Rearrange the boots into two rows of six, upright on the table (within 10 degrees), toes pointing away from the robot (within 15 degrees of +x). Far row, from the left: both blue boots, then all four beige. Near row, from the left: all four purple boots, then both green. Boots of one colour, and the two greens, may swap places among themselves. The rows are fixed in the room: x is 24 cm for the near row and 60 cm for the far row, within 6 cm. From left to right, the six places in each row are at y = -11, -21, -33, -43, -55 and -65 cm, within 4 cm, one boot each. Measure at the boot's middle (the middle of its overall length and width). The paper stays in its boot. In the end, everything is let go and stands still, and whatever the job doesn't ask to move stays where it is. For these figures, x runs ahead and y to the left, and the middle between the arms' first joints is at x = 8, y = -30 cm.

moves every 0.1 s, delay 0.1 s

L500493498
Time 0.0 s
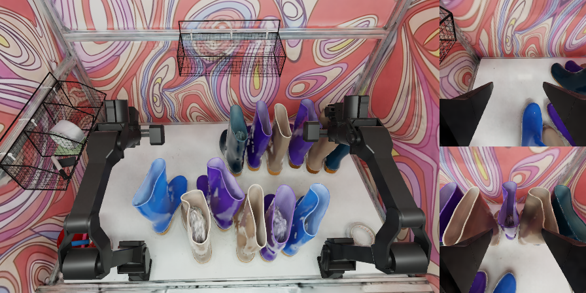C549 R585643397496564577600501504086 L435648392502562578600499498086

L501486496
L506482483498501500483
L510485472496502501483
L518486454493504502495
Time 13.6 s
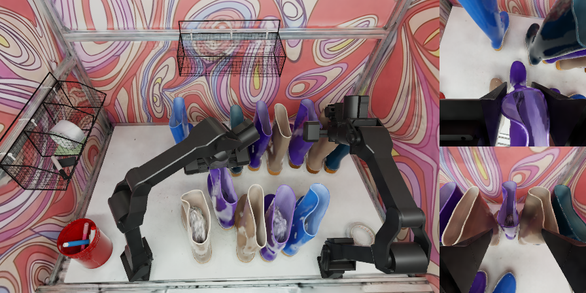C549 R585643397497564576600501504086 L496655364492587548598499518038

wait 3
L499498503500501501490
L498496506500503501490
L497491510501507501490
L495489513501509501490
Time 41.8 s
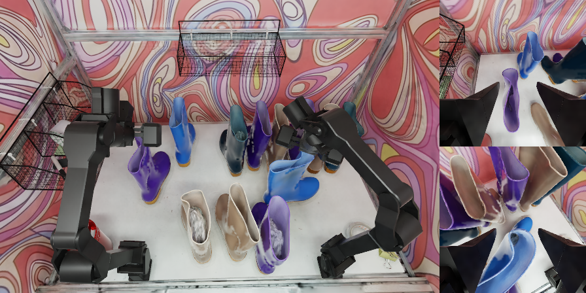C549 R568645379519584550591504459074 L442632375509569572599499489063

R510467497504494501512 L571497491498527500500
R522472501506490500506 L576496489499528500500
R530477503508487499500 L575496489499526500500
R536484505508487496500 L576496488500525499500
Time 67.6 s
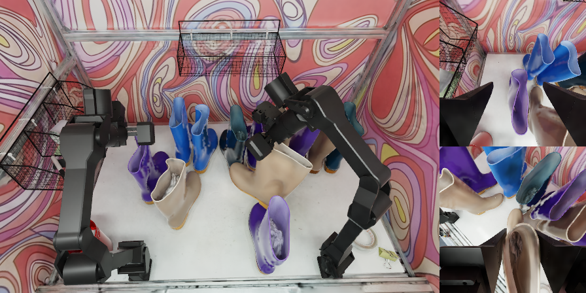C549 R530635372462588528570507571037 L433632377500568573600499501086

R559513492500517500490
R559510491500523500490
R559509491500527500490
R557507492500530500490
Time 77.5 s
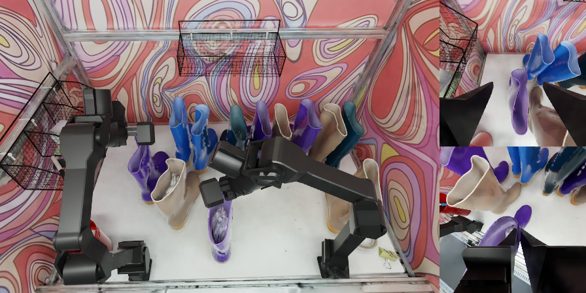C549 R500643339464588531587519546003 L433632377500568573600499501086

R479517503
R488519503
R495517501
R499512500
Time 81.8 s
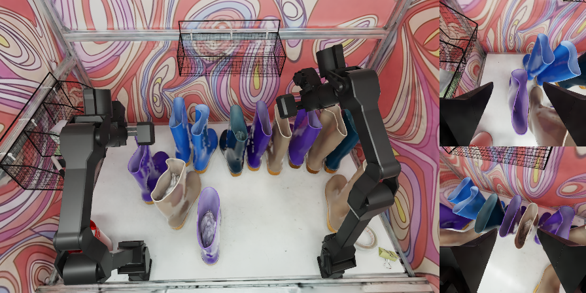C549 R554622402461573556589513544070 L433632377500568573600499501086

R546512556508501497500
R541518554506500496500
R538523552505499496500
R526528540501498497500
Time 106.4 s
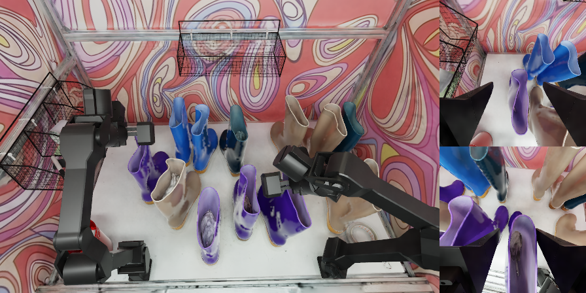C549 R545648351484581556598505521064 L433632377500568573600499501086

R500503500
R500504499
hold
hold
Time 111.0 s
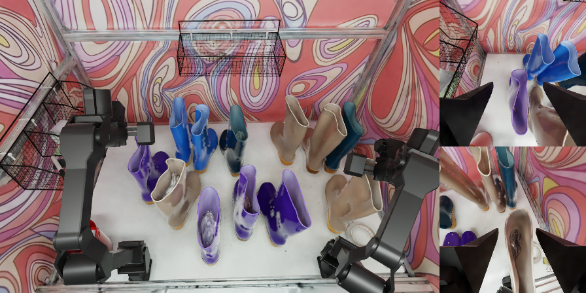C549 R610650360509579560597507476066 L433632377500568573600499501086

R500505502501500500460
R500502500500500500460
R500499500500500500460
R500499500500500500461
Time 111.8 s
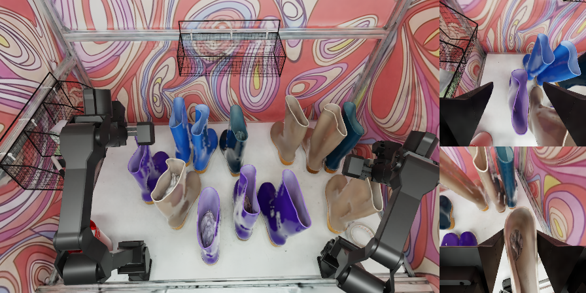C549 R611652360509580560597508475040 L433632377500568573600499501086

R500489500
R500486501
R500491500
R500496500
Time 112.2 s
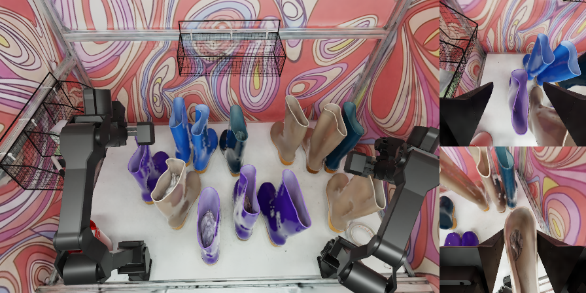C549 R611648360509580559596508475040 L433632377500568573600499501086

hold
hold
R496496501501497499490
R492494502501495499490
R482490503501489499490
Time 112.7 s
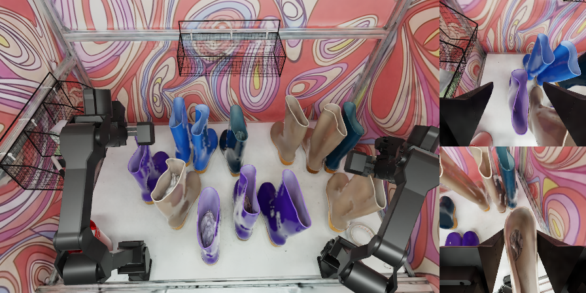C549 R610647360508580560597507476040 L433632377500568573600499501086

R475488503500485499490
R465488508500478499490
R459490512500475500490
R453493520500472500490
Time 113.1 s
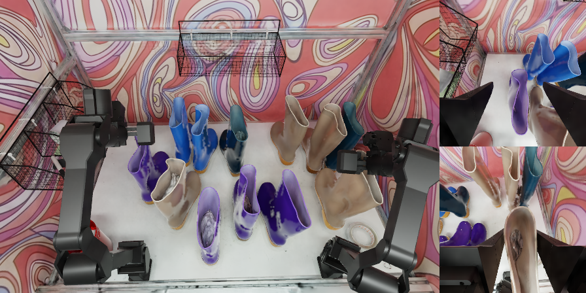C549 R598643362495580560600506500040 L433632377500568573600499501086

R450496527500472500490
R450499535500475500490
R451498540501478501490
R454497545501483501490
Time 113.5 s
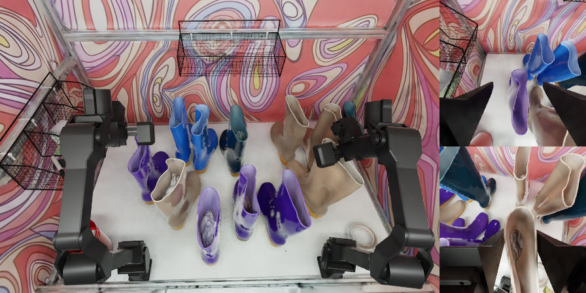C549 R577642373473580553593507537040 L433632377500568573600499501086

R457497547500488500490
R460497551500495500490
R464497553501501500490
R468496556501508500490
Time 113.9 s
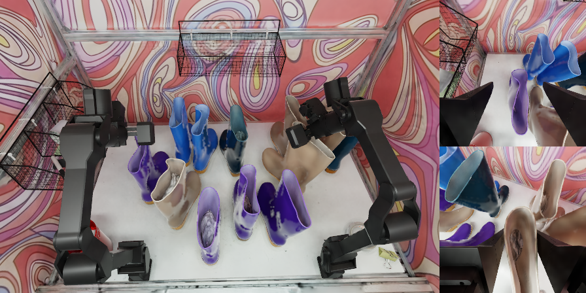C549 R560643393466581548587507549040 L433632377500568573600499501086

R470495557502512500490
R473498557502517500490
R476501556502521500490
R481507547501520500490
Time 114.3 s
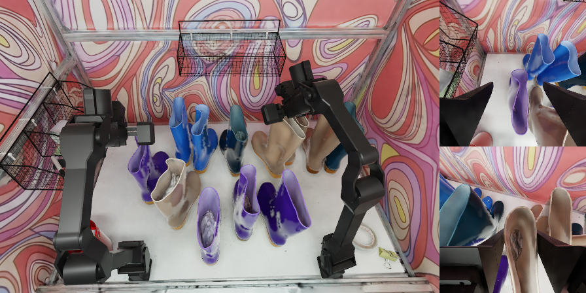C549 R548643416476580555594506533040 L433632377500568573600499501086

R485511538501517501490
R490518527500512500490
R493520519500507499490
R498516509500503499490
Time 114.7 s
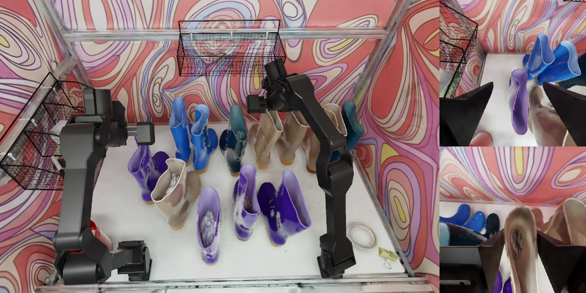C549 R542650430489580558599505512040 L433632377500568573600499501086

R500511504
R500508501499500500531
R501505501499500500531
R500504500499500500529
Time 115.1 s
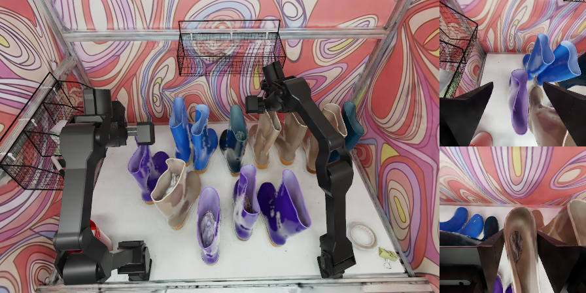C549 R542652432490579560599504510051 L433632377500568573600499501086

R500503500499500500508
hold
hold
hold
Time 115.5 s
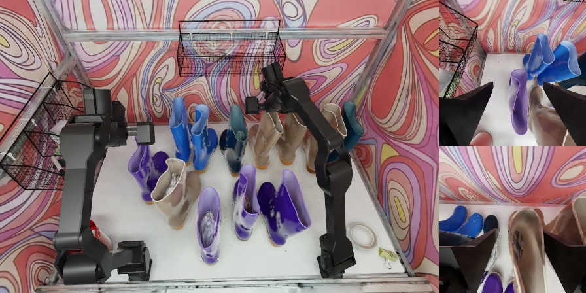C549 R542653432490580559599505510070 L433632377500568573600499501086

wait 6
R500493499
R500486497502500500500
R502476495504500500500
R503471494506500501500
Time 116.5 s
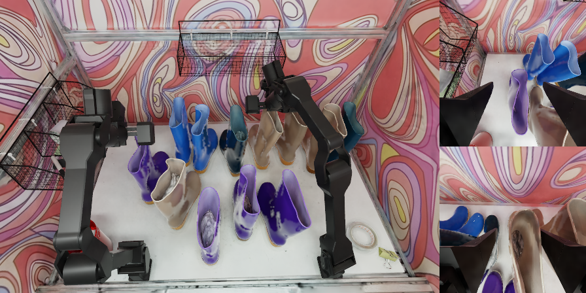C549 R542650432490579560599505510070 L433632377500568573600499501086

R496471491507500501460
R488474489508500501460
R469481485508501500474
R455489482508502500500
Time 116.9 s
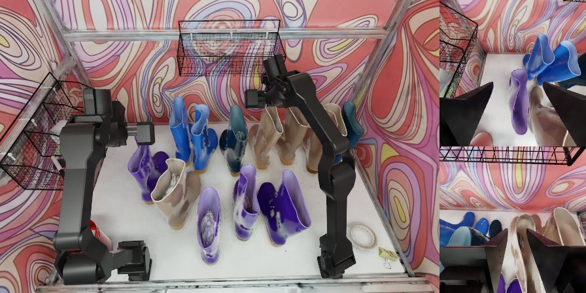C549 R539639428489573568599504511026 L433632377500568573600499501086

R453499484506502499508
R459507487503502499500
R473507493502503499500
R482507496
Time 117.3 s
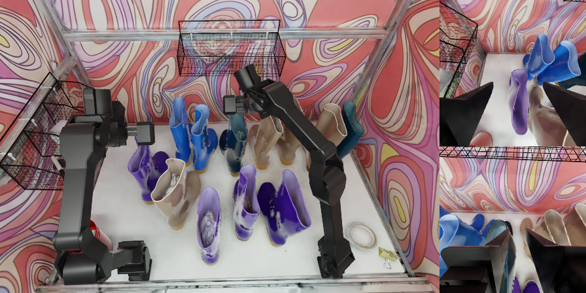C549 R522639422492568573600502509028 L433632377500568573600499501086

R492504499
hold
hold
hold
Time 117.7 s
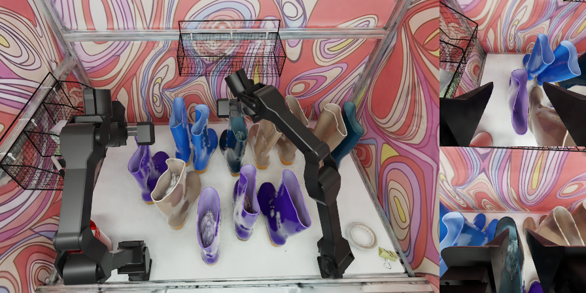C549 R518640421493567574600501508028 L433632377500568573600499501086

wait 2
R500504501499500500500
R500507502498501499500
R500512503496501499500
R500516504495501500500
R500513504
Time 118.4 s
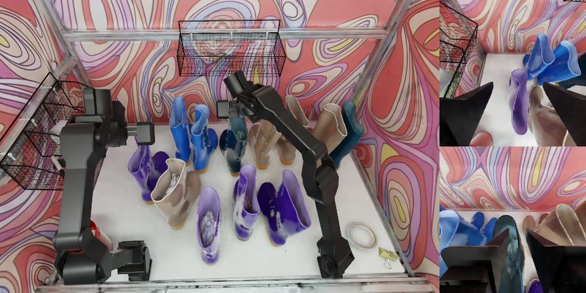C549 R518644422495570571600501507028 L433632377500568573600499501086

R500509503
R500504501500500500472
R499502500500500500472
R501499500500500500487
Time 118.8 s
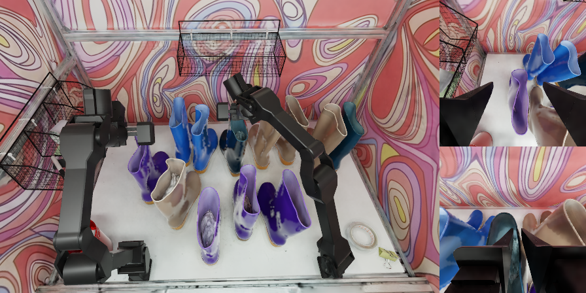C549 R518648423495572570600501506009 L433632377500568573600499501086

R500499500500500500495
R500499500500500500495
R500498500501500500495
R500494500501500502495
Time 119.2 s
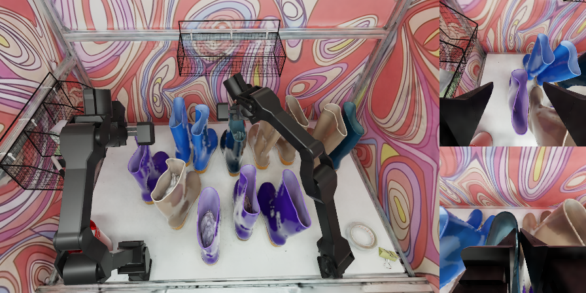C549 R519648423495572570600500506005 L433632377500568573600499501086

R500492500501500503495
R499488500501500504496
R499486500502500505496
R500488499502500504497
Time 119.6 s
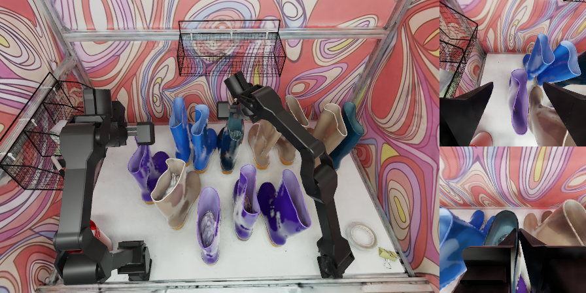C549 R518646423493571570600504507004 L433632377500568573600499501086

R500493499
R500496500
R500496500
R500497500
R500497500
R500497500
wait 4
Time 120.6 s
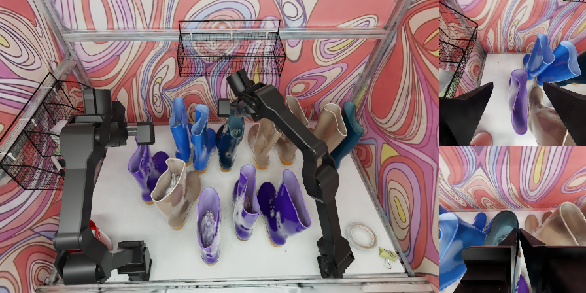C549 R518644423491570570600506506004 L433632377500568573600499501086

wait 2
R502497499499497499497
R503496497499494498497
R505491493499486498497
R508489489498480497497
R514484482498472497497
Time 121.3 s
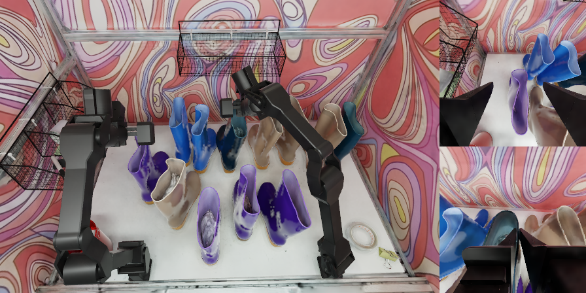C549 R520641421483571568598505519004 L433632377500568573600499501086

R517480475498467498497
R523482467497467499497
R527484460497469501497
R532490457498476501497
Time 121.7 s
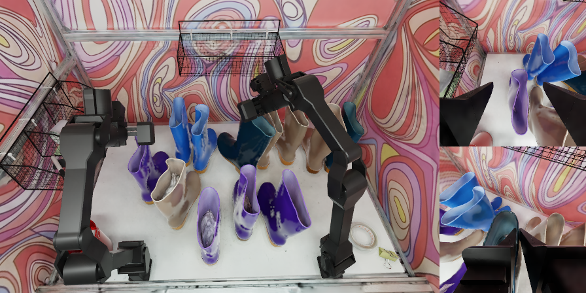C549 R528633410458574552581506558004 L433632377500568573600499501086

R534491457499481500497
R538494458499490499497
R541495458500496499497
R545498459500506500497
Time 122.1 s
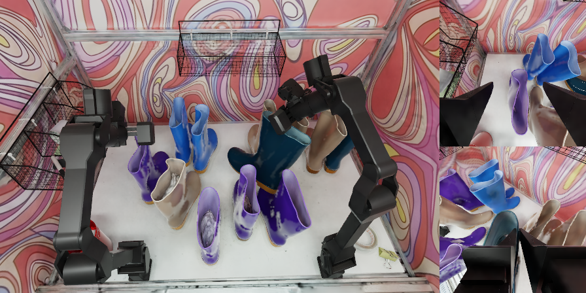C549 R543628392447574541567507574003 L433632377500568573600499501086

R546499460500513500497
R547503460500523500497
R547506459501530499497
R542512460501533499497
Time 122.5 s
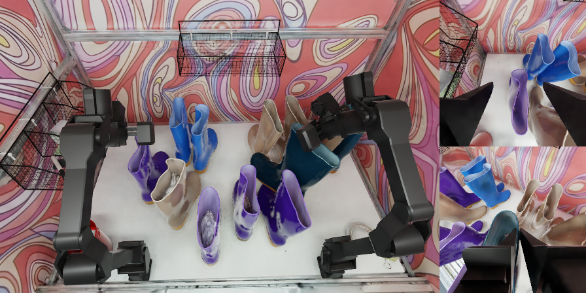C549 R562627376458573554582505556003 L433632377500568573600499501086

R537516461501533500497
R527520464501528501497
R519523467500523501497
R510524475500514500497
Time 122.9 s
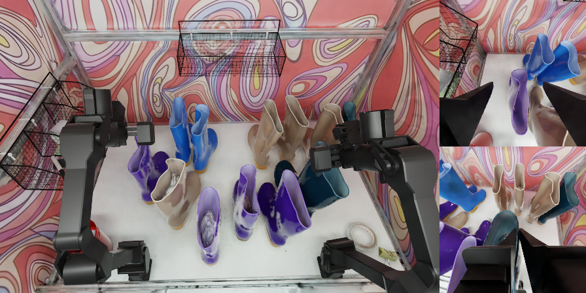C549 R575633361485572568598504518003 L433632377500568573600499501086

R506522481500509500497
R502518489499504501497
R500513493
R500507497
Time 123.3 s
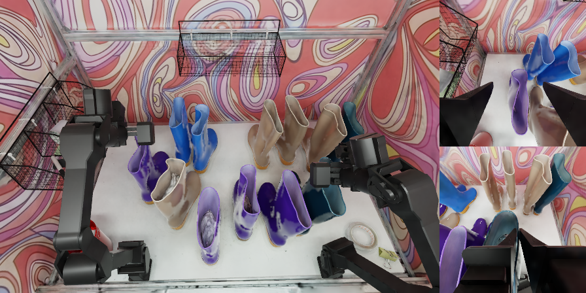C549 R578640354493572569600504506003 L433632377500568573600499501086

R499503500
hold
hold
hold
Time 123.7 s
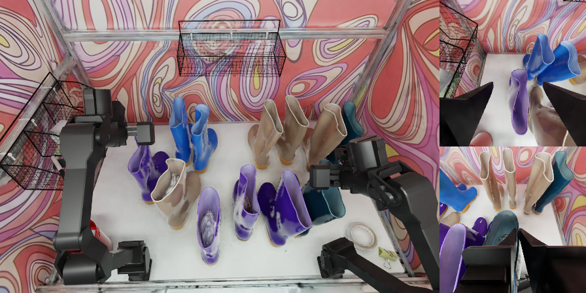C549 R578641354492572569600504507003 L433632377500568573600499501086

hold
R500506499
R499511498500501501497
R499515499
R500514500
R500508500500500500525
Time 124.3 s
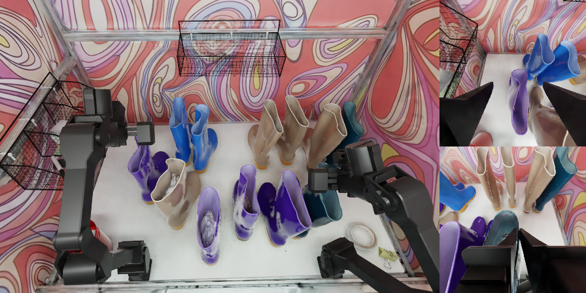C549 R578645353493572569600504506003 L433632377500568573600499501086

R499502499500500500525
R500500500500500500520
hold
hold
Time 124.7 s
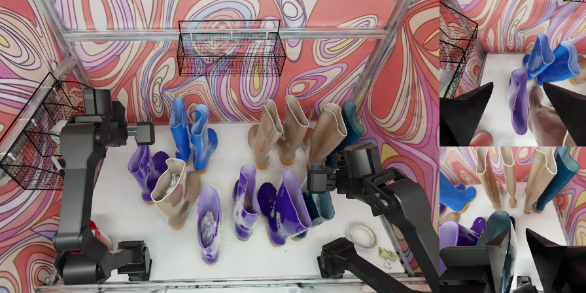C549 R578646353492571570600506505029 L433632377500568573600499501086

hold
hold
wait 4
R500494498
R500487497
